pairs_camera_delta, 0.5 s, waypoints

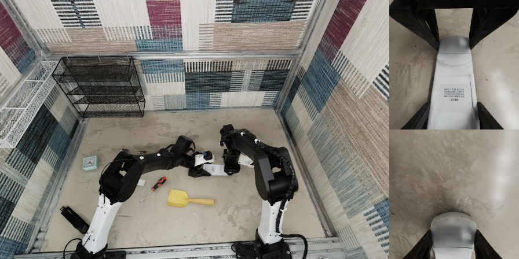R 163 182 962, 2 63 78, -3 78 -63, 49. L 63 186 975, 83 37 41, -4 79 -62, 54. Camera 891, -1 -63 -78

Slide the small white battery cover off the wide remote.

R: position x=+22 y=+1 z=-2 rotation rx=+0.2 ry=+1.4 rz=+0.1 grip=-5 | L: position x=-1 y=+2 z=+1 rotation rx=-0.8 ry=-0.8 rz=+0.4 grip=-40
